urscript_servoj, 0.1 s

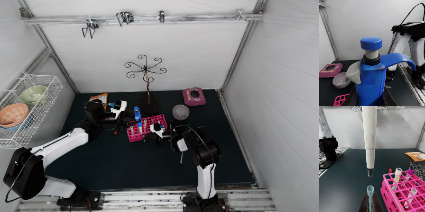R joints 24 114 42 63 -71 -8, 291 -2 120, -9 99 -6, 100 9 0, 7. L joints -24 82 54 25 61 6, 293 18 304, 10 -100 -2, -99 -9 -5, 32. Camera -112 -110 876, 64 5 -77, 6 -100 -1
servoj([0.4119, 1.9874, 0.7388, 1.0946, -1.2340, -0.1446]) # right
rq_move(236) # right
servoj([-0.4154, 1.4381, 0.9372, 0.4450, 1.0567, 0.1045]) # left
rq_move(166) # left

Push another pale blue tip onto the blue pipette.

servoj([0.4280, 1.9627, 0.7523, 1.0594, -1.2160, -0.1419]) # right
rq_move(255) # right
rq_move(255) # left
